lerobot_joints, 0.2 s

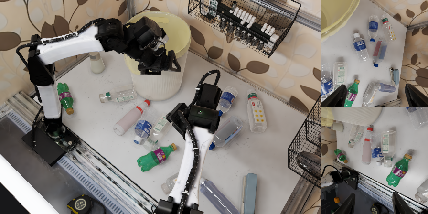R joints 23 71 77 -69 -30 27, 215 -121 272, 16 62 -77, 10 -79 -61, 50. L joints -43 99 110 -60 -1 -63, 333 5 322, 50 -43 -75, 19 -79 58, 82. Camera -203 -398 1065, 45 36 -82, 63 -77 0
{"right_j1.pos": 22.9, "right_j2.pos": 71.0, "right_j3.pos": 76.9, "right_j4.pos": -69.3, "right_j5.pos": -30.0, "right_j6.pos": 27.5, "right_grip.pos": 54, "left_j1.pos": -42.6, "left_j2.pos": 98.5, "left_j3.pos": 110.2, "left_j4.pos": -60.2, "left_j5.pos": -1.3, "left_j6.pos": -62.6, "left_grip.pos": 88}

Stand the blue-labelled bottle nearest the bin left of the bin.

{"right_j1.pos": 24.6, "right_j2.pos": 74.2, "right_j3.pos": 83.1, "right_j4.pos": -76.4, "right_j5.pos": -36.3, "right_j6.pos": 28.8, "right_grip.pos": 54, "left_j1.pos": -44.6, "left_j2.pos": 106.6, "left_j3.pos": 118.7, "left_j4.pos": -63.4, "left_j5.pos": -1.1, "left_j6.pos": -67.2, "left_grip.pos": 87}
